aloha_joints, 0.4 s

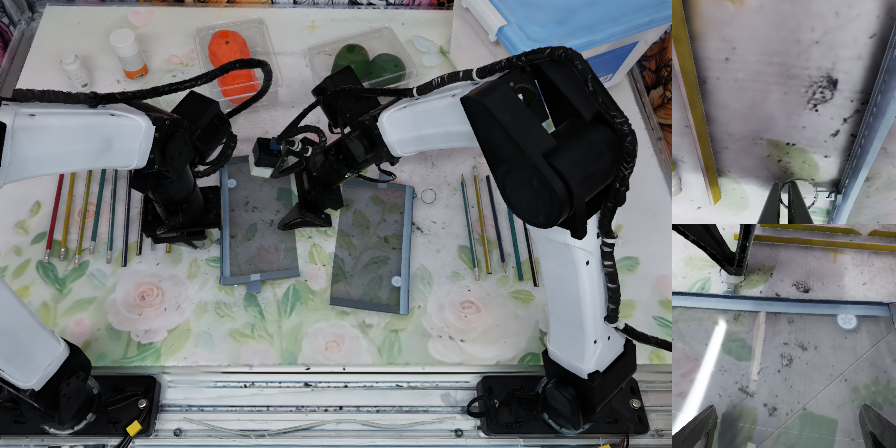R joints 37 124 73 -12 -41 -52, 303 61 20, -11 73 -67, 99 16 2, 90. L joints -26 98 51 -45 2 -34, 232 183 14, -3 -1 -100, 13 -99 0, 6. Camera -119 -8 704, 48 -2 -88, 0 -100 2
[-0.459, 1.709, 0.898, -0.791, 0.029, -0.595, 0.06, 0.649, 2.166, 1.278, -0.206, -0.717, -0.914, 0.96]

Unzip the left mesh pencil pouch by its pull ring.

[-0.334, 1.906, 1.174, -0.868, 0.011, -0.466, 0.00, 0.651, 2.174, 1.273, -0.239, -0.680, -0.936, 0.95]
